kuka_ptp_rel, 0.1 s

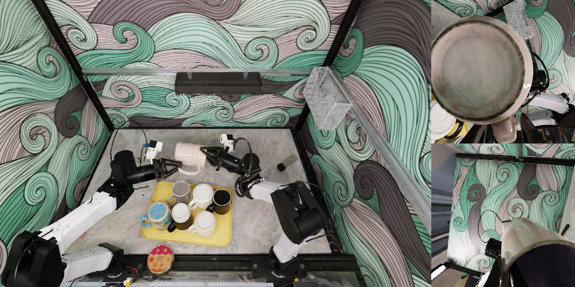R joints 25 96 43 70 -43 99, 339 -19 302, 34 91 24, 16 19 -97, 9. L joints -18 68 40 17 50 -59, 284 70 279, 34 -93 -12, -32 -23 92, 39. Camera -133 -67 898, 65 0 -76, 0 -100 0

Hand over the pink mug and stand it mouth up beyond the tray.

R: PTP_REL {A1 -1.47, A2 -0.43, A3 -0.82, A4 -1.90, A5 -1.71, A6 -1.21}
R: GRIP(0.0)
L: PTP_REL {A1 1.53, A2 -1.38, A3 -0.39, A4 -2.39, A5 2.46, A6 1.34}
L: GRIP(39.8)
